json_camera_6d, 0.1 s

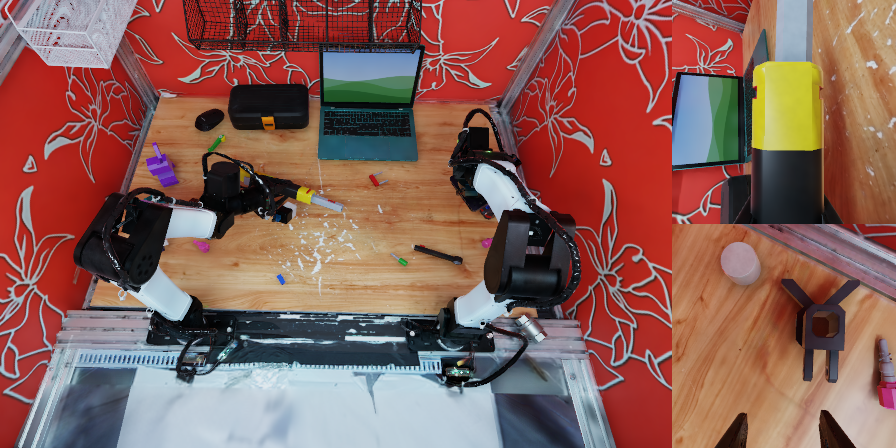R 355 -73 912, 38 17 91, 46 82 -35, 44. L -130 -92 928, 75 -29 60, -15 81 57, 33. Camera 869, 1 -46 -89
{"right": {"position": [0.355, -0.073, 0.912], "rotation": [0.801, -0.552, -0.233, 0.461, 0.816, -0.348], "gripper": 0.044}, "left": {"position": [-0.130, -0.092, 0.928], "rotation": [0.648, 0.516, -0.559, -0.147, 0.806, 0.573], "gripper": 0.033}}

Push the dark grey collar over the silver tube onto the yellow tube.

{"right": {"position": [0.372, -0.061, 0.899], "rotation": [0.791, -0.548, -0.272, 0.409, 0.805, -0.430], "gripper": 0.044}, "left": {"position": [-0.130, -0.093, 0.928], "rotation": [0.646, 0.517, -0.561, -0.147, 0.806, 0.574], "gripper": 0.021}}
